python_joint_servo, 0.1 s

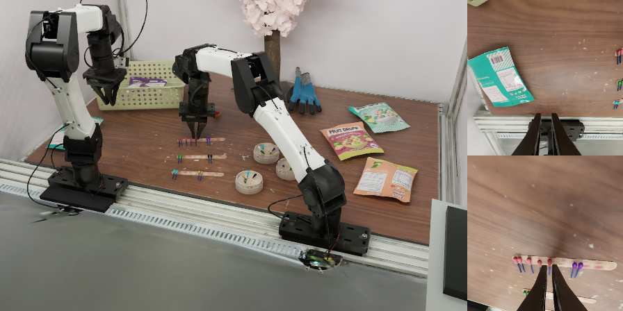R joints 55 150 139 -75 -3 33, 293 123 24, -2 9 -100, 36 -93 -9, 10. L joints 10 75 61 -74 0 11, 211 343 141, 4 0 -100, 0 -100 0, 15. Camera -916 -390 828, 79 26 -56, 31 -95 0
right.servo_j([0.953, 2.621, 2.422, -1.308, -0.057, 0.580])
right.gripper.move(0.010)
left.servo_j([0.177, 1.302, 1.069, -1.289, 0.008, 0.185])
left.gripper.move(0.015)

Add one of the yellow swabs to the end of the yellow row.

right.servo_j([0.956, 2.494, 2.358, -1.296, -0.051, 0.568])
right.gripper.move(0.016)
left.gripper.move(0.016)
